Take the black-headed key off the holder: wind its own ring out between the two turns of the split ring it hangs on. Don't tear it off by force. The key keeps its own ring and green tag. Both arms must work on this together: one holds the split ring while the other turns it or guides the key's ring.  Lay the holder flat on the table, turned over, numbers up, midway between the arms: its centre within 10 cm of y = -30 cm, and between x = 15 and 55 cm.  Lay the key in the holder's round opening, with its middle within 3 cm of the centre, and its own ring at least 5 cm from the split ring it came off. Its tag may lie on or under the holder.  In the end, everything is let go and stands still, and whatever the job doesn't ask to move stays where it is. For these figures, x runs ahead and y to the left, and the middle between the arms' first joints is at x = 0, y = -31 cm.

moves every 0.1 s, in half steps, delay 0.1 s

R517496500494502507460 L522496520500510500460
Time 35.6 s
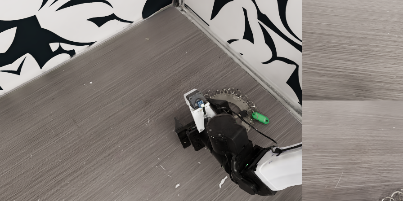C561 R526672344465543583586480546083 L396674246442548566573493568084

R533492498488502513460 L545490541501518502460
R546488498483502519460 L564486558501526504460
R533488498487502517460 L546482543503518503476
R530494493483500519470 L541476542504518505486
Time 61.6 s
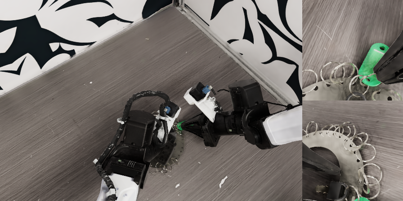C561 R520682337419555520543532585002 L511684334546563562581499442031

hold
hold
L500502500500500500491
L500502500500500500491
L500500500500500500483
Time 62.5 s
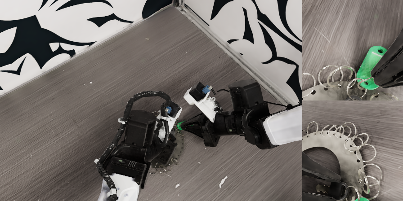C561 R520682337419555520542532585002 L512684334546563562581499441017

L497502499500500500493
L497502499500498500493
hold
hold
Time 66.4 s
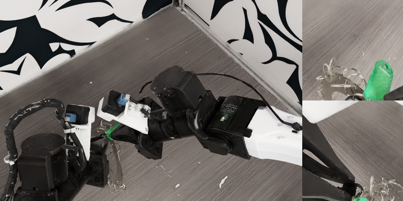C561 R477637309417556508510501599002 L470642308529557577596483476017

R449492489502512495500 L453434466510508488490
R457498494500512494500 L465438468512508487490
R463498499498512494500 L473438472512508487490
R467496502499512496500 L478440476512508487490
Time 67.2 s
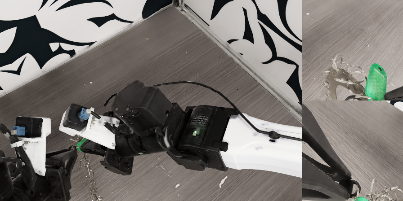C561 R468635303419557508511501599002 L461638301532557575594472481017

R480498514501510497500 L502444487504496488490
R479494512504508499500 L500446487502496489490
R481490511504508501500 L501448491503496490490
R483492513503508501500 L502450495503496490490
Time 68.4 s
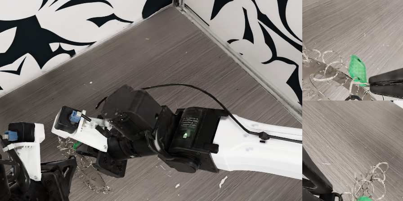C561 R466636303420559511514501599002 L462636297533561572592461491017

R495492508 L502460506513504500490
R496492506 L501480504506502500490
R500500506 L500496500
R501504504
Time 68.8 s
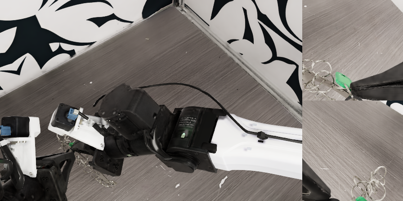C561 R464634303419558512515500599002 L462632297534558574591461488017

R501504504
R503504501
R503504501
R503504501
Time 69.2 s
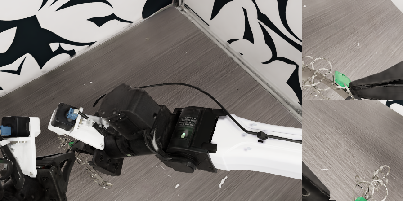C561 R464634303419557512515500599002 L462632297534558574591461488017

R503504501
R503504501
R502504499
R502504499
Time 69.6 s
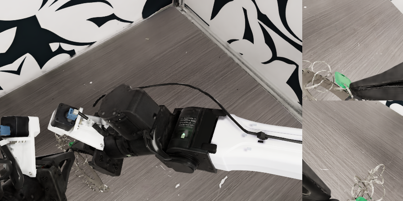C561 R464634303419557512515500599002 L462631298534557574591461488017

R502504499
R503504501
R502504499
R502504499
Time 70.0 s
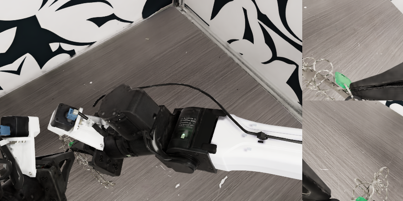C561 R464634303419557512515500599002 L462631298534557574592462488017

R502504499
R502504499
R502504499
R502504499
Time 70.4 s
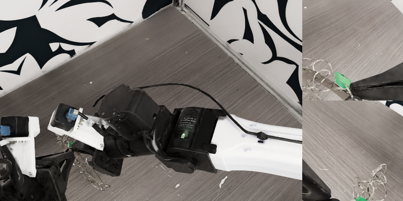C561 R464634303419557512515500599002 L462631298534557575592462488017

R502504499
R502504499
R502504499
R502504499
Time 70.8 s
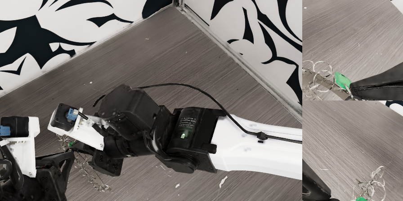C561 R464634303419557512515500599002 L462631298534557575592462488017

R502504499
R502504499
R502504499
R502504499
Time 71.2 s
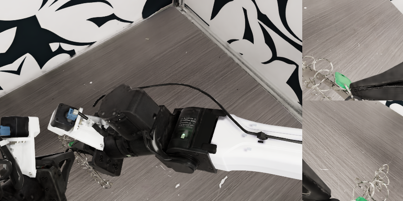C561 R464634303419557512515500599002 L462631298534557575592462488017

R502504499
hold
hold
hold
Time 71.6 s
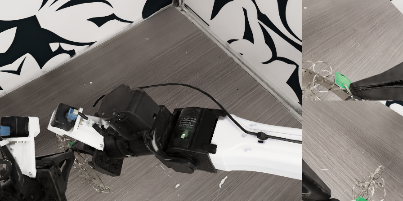C561 R464634303419557512515500599002 L462631298534557575592462488017

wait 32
L499500498499500498490
L498500494499500496490
L497502491500500494490
L495502487499500492490
L497502486499500492490
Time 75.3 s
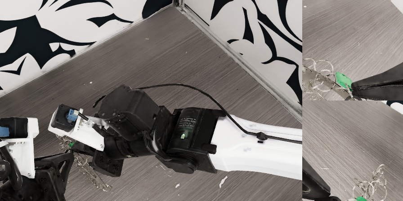C561 R464635303419558511514500599002 L461632297535557574591460488017

R499498503 L498500488499500492490
R500496506 L496502489499500492490
R501496508 L496504489498500490490
R501496508 L497502491499498492490
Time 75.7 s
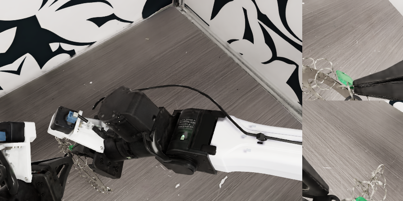C561 R464635302419558510513501599002 L461633296537556574590458487017

R501498508 L499500492500498494490
R501498508 L499500492
R501498508 L497500492
R501498508 L497500492
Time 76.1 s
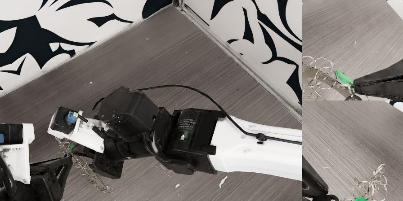C561 R464635302419558510513501599002 L461633295538555574589456487017

R501498508 L498498494
R501498508 L500498494
R501498508 L499498496
R501498508 L499500496
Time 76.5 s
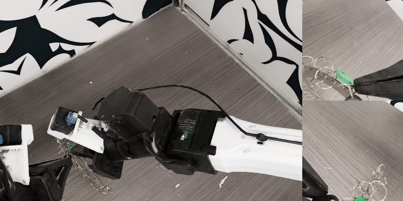C561 R464635302419558510513501599002 L461633295538555574589455488017

R502498510
R502498510
R502500510
R501500508
R501500508
R501500508
R501500508
R503500508 L500496506
R503500509 L499492515
R503500509 L497484522
R503500508 L496476529
R503502509 L494478530
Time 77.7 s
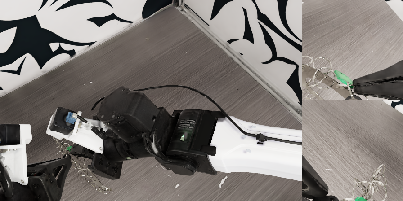C561 R463633301418556510512501599002 L460631295538555574589455488017

R506508511 L495486532
R508512510500504494500 L496488531
R508514510500504494500 L498486535
R507512508498502494500 L498488529
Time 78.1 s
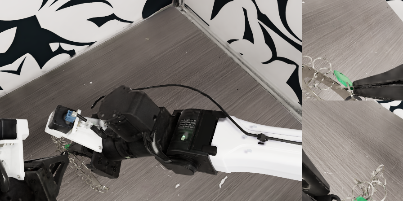C561 R463633302417555510513500599002 L460630296538557573588455490017

R508514505498502494500 L497490522
R508514504498502494500 L497492516507502502490
R506514504498502494500 L498494511507502502490
R506514504498502494500 L499496509505502502490
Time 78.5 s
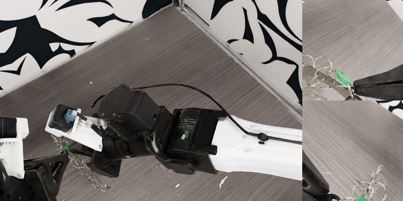C561 R463633302417555511513500599002 L460630296538557573588454490017

R506514504498502494500 L499500504505502502490
R506512504 L501498502507502502490
R504512505 L502500499507502502490
R502508506 L500496500508500504490
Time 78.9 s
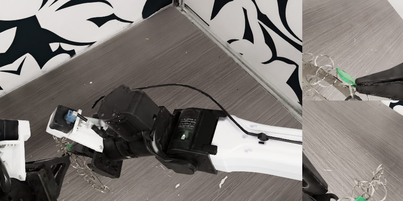C561 R464634302419557510513501599002 L460632295539557572588454489017

R500504506 L500496500508500504490
R500504506 L499498498
R501504508 L501500497
R501504508
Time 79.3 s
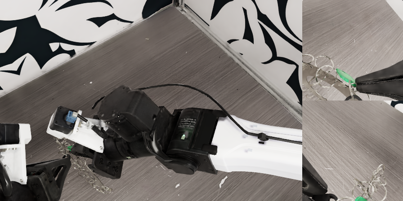C561 R464634301419558509512501599002 L460632295539556574588454488017

R499502509
R500502511
R500504511
R500502511
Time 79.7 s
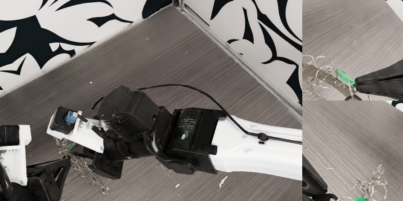C561 R464634301419558509512502599002 L460632295539555574588454488017

R500502511
R500502511
R500502511
R500502511
R500502511
R500502511
R500502511
R500502511
R500502511 L500502500
R500502511 L501504497
R500502511 L501506497
R500502511 L502506495
R498500511 L502508495
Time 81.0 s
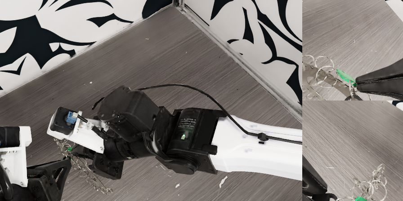C561 R464634301419558508512502599002 L461633294539555574588455488017

R498500511 L504510494
R498500513 L502510495
R498500513 L503508497
R497498516503504503500 L503506497
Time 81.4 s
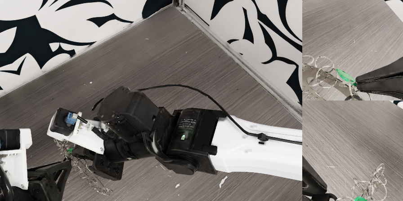C561 R464634301419559508511502599002 L461633294539554575588455487017

R497498516503504503500 L503506497
R499498515503504503500 L503506497
R497498516503506503500 L504508499
R497498516503506503500 L502508499
R497498516503506501500 L504508499
R497498516503504503500 L504508499
R497498516503504503500 L502508499
R497498516503504503500 L502508499
R497498516503506503500 L501508497
R497498516503506503500 L504508499
R497498516503506503500 L499506498
R497498516503504503500 L493504498
R497498516503504503500 L491504499
R497498516503506503500 L487502498
R497498516503506503500 L483504500
R497498516504506501500 L482506502
R500500517504506501500 L481508505
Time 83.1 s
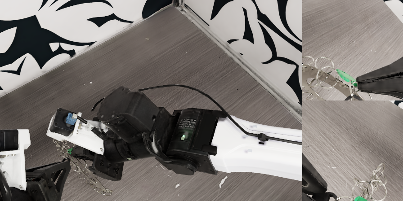C561 R464634300419558507511502599002 L460633293540554575588454486017

R500500517504506501500 L477510506
R501500519504506501500 L477512508496498499490
R501502519503506501500 L478516510495498498490
R501502521503508501500 L477518513494496496490
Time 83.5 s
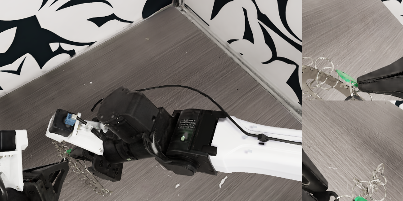C561 R464634300418557507510503599002 L459632293541553574587453485017

R501504521504508499500 L478522515494496496490
R503504520504508499500 L478524516493496494490
R504506522504508499500 L476526517493494492490
R504506522504508499500 L479526518492494495490
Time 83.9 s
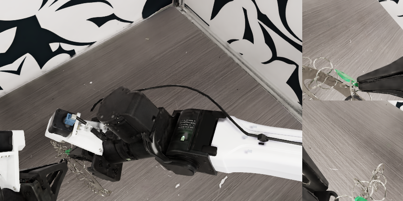C561 R464634300418557507510503599002 L459632293543551574585450484017

R504506522504508499500 L479526518492494496490
R504506522504508499500 L479526518494494500490
R504506522504508499500 L479526518494494500490
R504504522504508499500 L479526518494494500490
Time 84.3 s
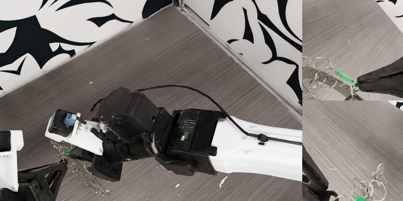C561 R464634300418557507510503599002 L459632293544551574584449485017

R504506522504508499500 L479526518494494500490
R504506522504508499500 L479526518494494500490
R504506522504508499500 L479526518494494500490
R504506522504508499500 L479526518494494502490
R504506522504508499500 L479526518494494502490
R504506522504508499500 L479526518494494502490
R504506522504508499500 L479526518494494502490
R504504522504508499500 L479526518494494502490
R504506522504508499500 L484520521494494502490
R504506522504508499500 L490514525494494502490
R504504522504508499500 L495508527494494502490
R504504522504508499500 L498506529494494502490
R504506522504508499500 L500506528494494502490
R503504520504508499500 L498506530495494508490
R503506520504508499500 L498504535497494516490
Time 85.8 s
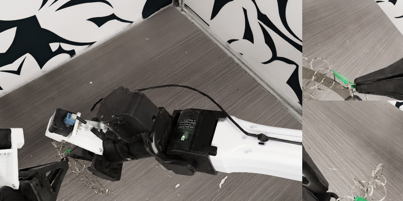C561 R464634300418557507510502599002 L460632293544552573584448486017

R503506520504508499500 L497504539501496521490
R502504518502506499500 L495504540503496525490
R501504515 L494504536503498520490
R502504510 L493502532504498516490
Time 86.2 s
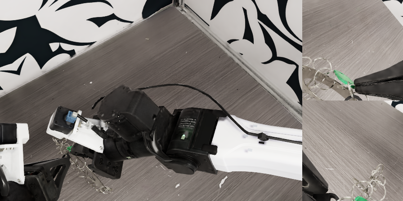C561 R464634302419557509512501599002 L460632295539555573588454488017

R500504506 L491504529502498510490
R499504504 L493502528503498509490
R499504504 L493502528503498508490
R499504504 L493502528503498508490
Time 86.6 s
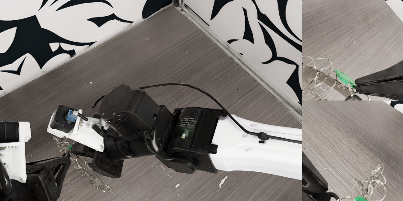C561 R464634302419558510513501599002 L460631296539556574589455487017

R499504503 L494504524503498508490
R497504497 L493504515502498506490
R497504491 L493502509
R496502489 L494500507
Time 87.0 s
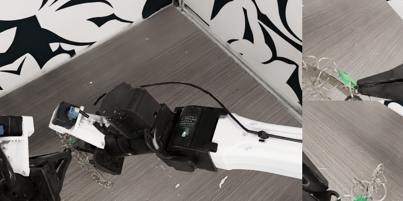C561 R465634304420558513516500599002 L460632298538556574590457487017

R496500489 L496500506
R496500489 L496500506
R496500489 L498500505
R496500489 L497498503
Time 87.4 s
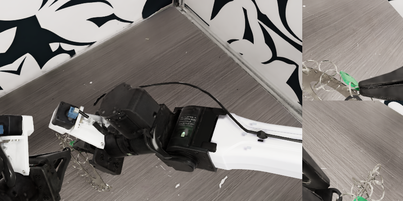C561 R465635304420558513516500599002 L460632298537557574590458487017

R497498491 L497498503
R497498491
R497498491
R498498490
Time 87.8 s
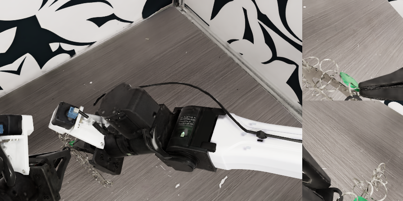C561 R465634304420558513516500599002 L460632299537556574590458487017

R498498490
R498498490
R499498492
R497498492
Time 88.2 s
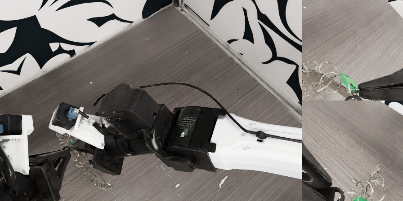C561 R465635304419558512515500599002 L460632299537556574590458487017

R497498492
R498498494
R498498494
R498498494
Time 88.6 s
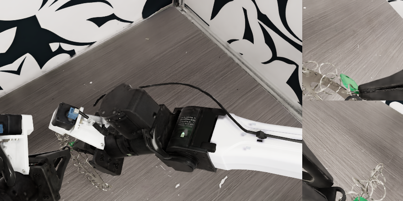C561 R465635304419558512515500599002 L460632299537556574590458487017

R498498494
R499496496
R499498496
R499498496
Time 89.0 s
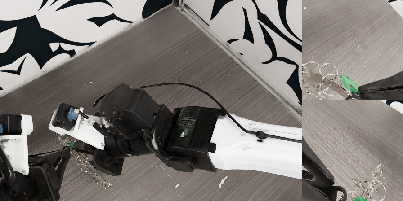C561 R465635304419558512515501599002 L460632299537556574590458487017

R499498496
R499498496
R499498498
R499498498
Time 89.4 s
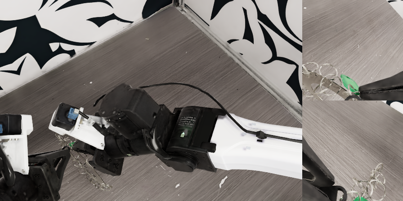C561 R465635304419558511515501599002 L460632299537556574590458487017

hold
hold
hold
hold
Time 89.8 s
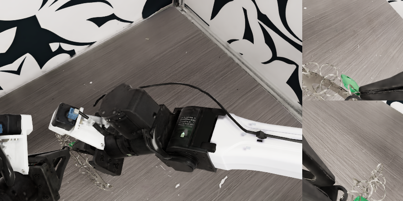C561 R464635304419558511514501599002 L460632299536556574590458487017

hold
hold
hold
hold
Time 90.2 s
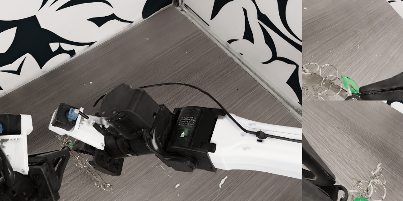C561 R464635304419558511514501599002 L459632299536556574590458487017

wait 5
L501500502
L500500506
L497500510
L498500511
L496496508
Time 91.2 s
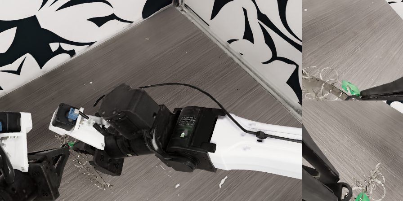C561 R465635304420558512515500599002 L459632300536556574590458487017

R499496498 L495490504
R499496496 L494486502
R499498496 L494482500
R501500496 L495484498
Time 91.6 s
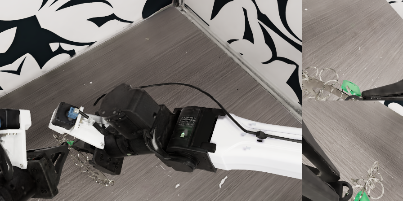C561 R464634304419557513516500599002 L459631300537557574590457488017

R501502496 L497484492
R502502495 L498486488
R503502497 L498484484
R503502497 L499486481
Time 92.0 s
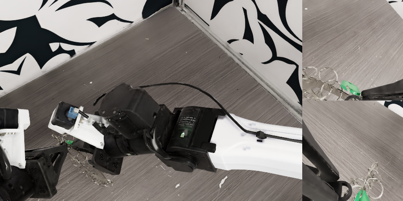C561 R464634304419557512515500599002 L459631300537557573590457488017

L501488478
L501490474
L504492471
L503490473
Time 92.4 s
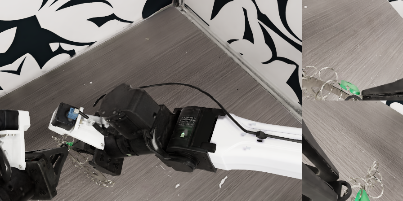C561 R465635303419558511514501599002 L459632299537557573589457488017

R499496504 L501486480
R498496507 L501486485
R498496507 L501486485
R498496505 L501486485
